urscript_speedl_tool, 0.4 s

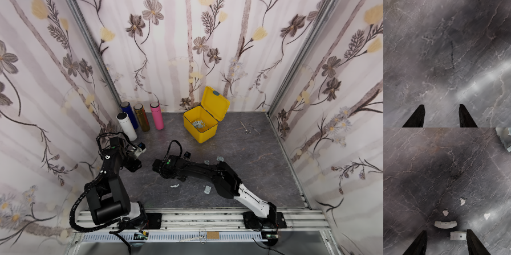R -45 863 371, 22 90 38, 87 0 -50, 48. L -302 819 397, 19 94 28, 82 1 -57, 41. Camera 897, 1 77 63, 100 -1 0

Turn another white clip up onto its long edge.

speedl(in_tool([-0.009, 0.002, 0.033, 0.00, 0.01, 0.01]), a=5) # right
rq_move(153) # right
speedl(in_tool([0.000, 0.000, 0.000, 0.00, 0.00, 0.00]), a=5) # left
rq_move(150) # left
